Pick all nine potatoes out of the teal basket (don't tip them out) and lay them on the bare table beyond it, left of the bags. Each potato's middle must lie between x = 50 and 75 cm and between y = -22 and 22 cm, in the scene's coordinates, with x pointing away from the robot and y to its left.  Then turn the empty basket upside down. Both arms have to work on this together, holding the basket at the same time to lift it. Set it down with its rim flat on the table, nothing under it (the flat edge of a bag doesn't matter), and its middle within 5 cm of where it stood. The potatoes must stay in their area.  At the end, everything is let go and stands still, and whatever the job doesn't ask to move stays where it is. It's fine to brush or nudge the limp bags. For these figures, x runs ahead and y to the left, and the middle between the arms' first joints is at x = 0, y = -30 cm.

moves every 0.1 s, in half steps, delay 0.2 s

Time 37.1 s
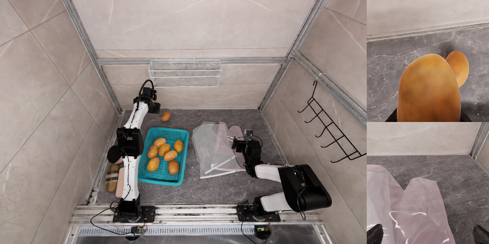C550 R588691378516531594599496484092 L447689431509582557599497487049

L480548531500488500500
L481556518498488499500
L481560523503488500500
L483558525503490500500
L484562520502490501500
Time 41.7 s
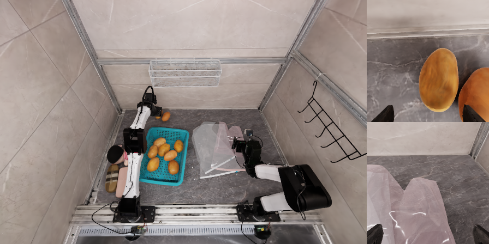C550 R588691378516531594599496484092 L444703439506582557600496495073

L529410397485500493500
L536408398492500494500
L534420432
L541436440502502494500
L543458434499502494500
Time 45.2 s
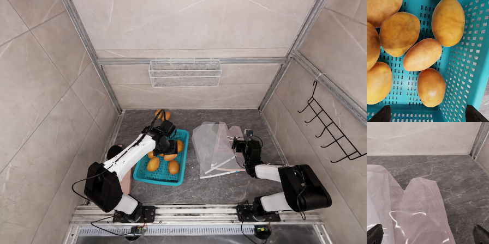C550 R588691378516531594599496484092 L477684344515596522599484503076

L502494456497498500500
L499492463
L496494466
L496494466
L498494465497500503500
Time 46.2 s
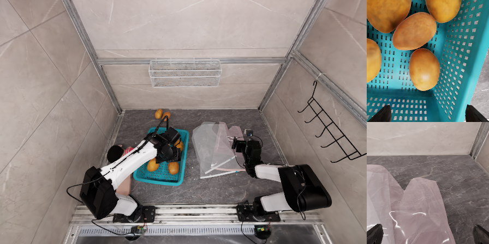C550 R588691378516531594599496484092 L481685335515597519598483505076

L491492482
L491492482
L491494485
L492496491
L495500496
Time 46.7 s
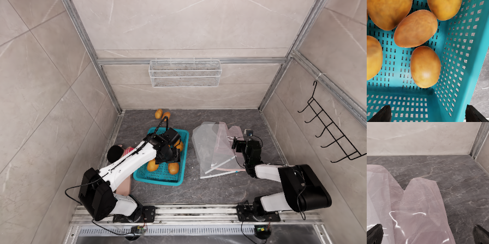C550 R588691378516531594599496484092 L480684333515597519599484505076

hold
hold
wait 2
L503532503
L503562505
L507576508
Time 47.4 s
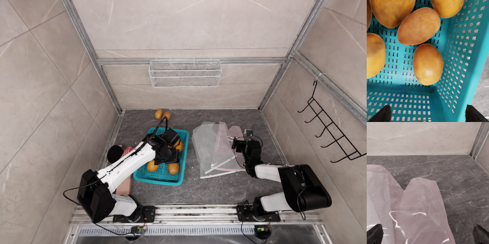C550 R588691378516531594599496484092 L479684332514597519599485505076

L515576520504500495500
L522572530506500492500
L522572533506500492500
L520550529506500492500
L522540530508502493500
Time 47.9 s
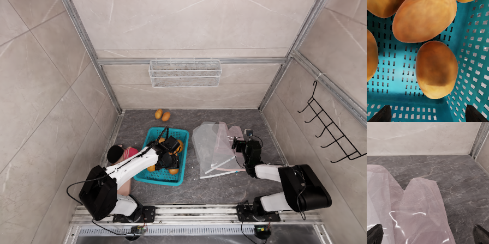C550 R588691378516531594599496484092 L478699331511598516599488505076

L522532530508502493500
L518538525505500494500
L514536521
L512530520
L512524520
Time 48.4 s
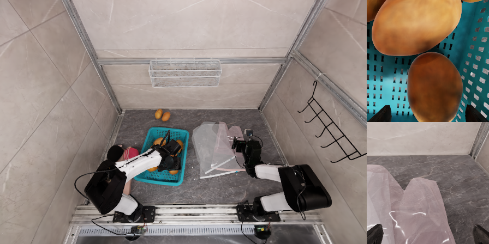C550 R588691378516531594599496484092 L480708333513598518599486505076

L511522519
L509524515
L507524513
L507522513
L506516512501502498495
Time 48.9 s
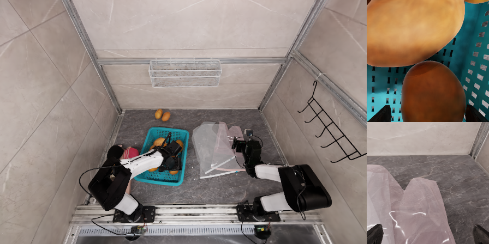C550 R588691378516531594599496484092 L481711335514597519599485505076

L502514510500502500495
L502510507498502499492
L501510506497502500492
L499510504497500500492
L499510504497500500492
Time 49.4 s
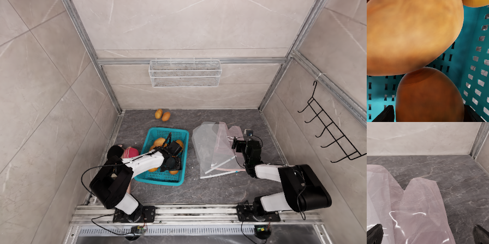C550 R588691378516531594599496484092 L482713336515597520599484505068

L499510504497500500492
L499510504499500502492
L499508504499500502492
L499508504499500502495
L499508504499500502495
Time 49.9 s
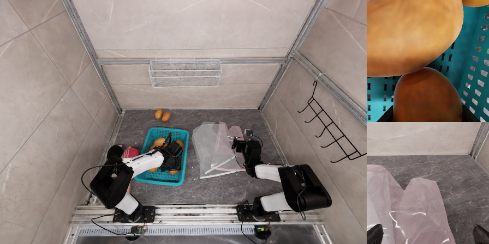C550 R588691378516531594599496484092 L482713336515597519599484504062

L499508504499500502506
L499508504
L499508504
L499508504
L499508504
L499508504
L499508504
L499508504
L497472503
L497436500
L496392499500498500500
L497354500507496498500
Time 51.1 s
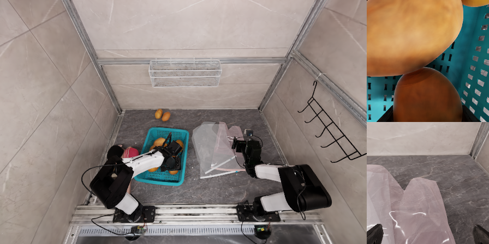C550 R588691378516531594599496484092 L482712335514597518599485504062

L492334504513492497500
L483336502513490500500
L463362524509488505500
L447384547508486506500
L439426566506486505500
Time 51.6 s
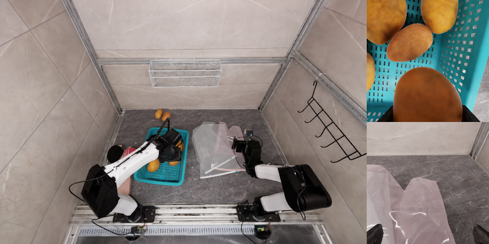C550 R588691378516531594599496484092 L483686339516595526598482505062

L441462573505490507500
L451490571505496507500
L470492553
L475486560510502500500
L478480575515500497500
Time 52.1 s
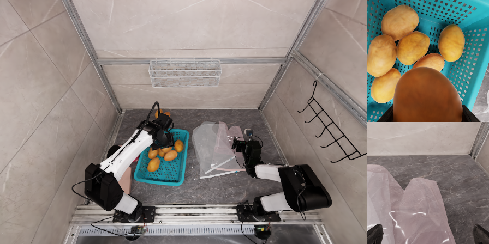C550 R588691378516531594599496484092 L473676352511595530598484515062

L471482593517498495500
L481484577515500494500
L483484579517500495500
L483482581518500494500
L478480598519498495500
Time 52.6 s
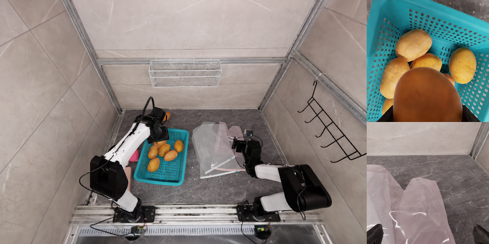C550 R588691378516531594599496484092 L465678363508594532597486518062

L482482583518498494500
L483482581518500494500
L481480585519500495500
L474480600519498495500
L481480585518498497500
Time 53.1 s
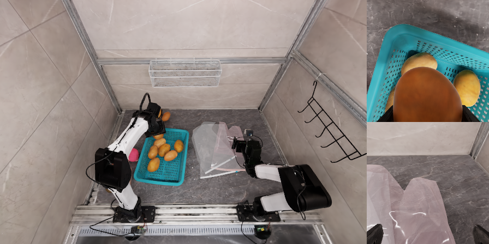C550 R588691378516531594599496484092 L459679377507593536597484520062

L480482582518500497500
L479482583518500497500
L471480600521498496500
L476480584518498497500
L475482582518498497500
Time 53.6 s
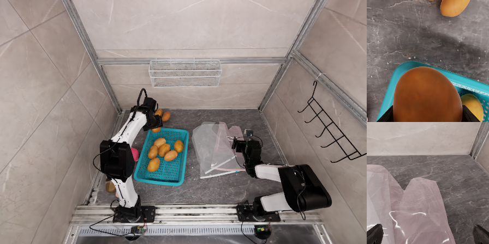C550 R588691378516531594599496484092 L454681389506591541596483523062

L476482584518498497500
L469480599521496496500
L475482582518498497500
L474484580518498497500
L473484584518498497500
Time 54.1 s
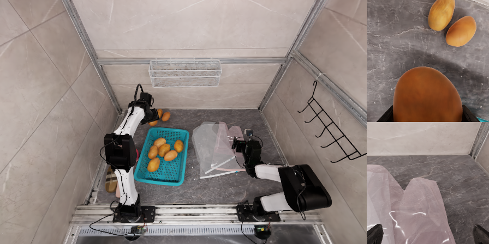C550 R588691378516531594599496484092 L447682403504589546595482526062

L469482599518496497500
L474484580515498497500
L472492573514498499500
L473500568511498499500
L471500584514498499500
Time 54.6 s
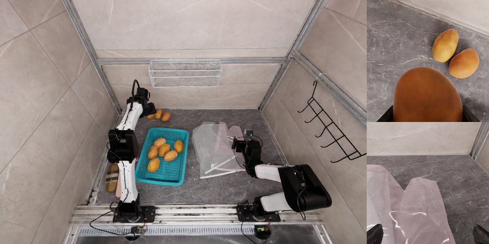C550 R588691378516531594599496484092 L441683418503585552594480528062

L474502567511498496500
L476520555508498496500
L477534551508496496500
L477542564513496497500
L484532554511498499500
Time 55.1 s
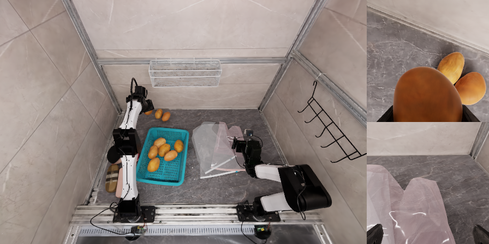C550 R588691378516531594599496484092 L435688431501583556593479530062

L487538548513498497500
L490542544515498497500
L492548542517498498500
L493538538517498498500
L494520539520498498500
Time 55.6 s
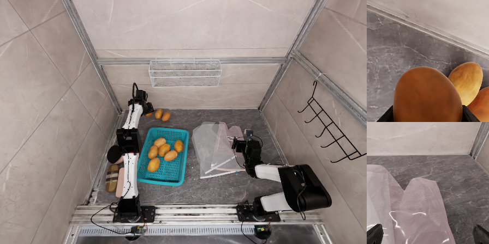C550 R588691378516531594599496484092 L432701436500583555593479532062

L496512540520498498500
L495516535517498498500
L496518530514498499500
L496524525513498497500
L496524520510498498500
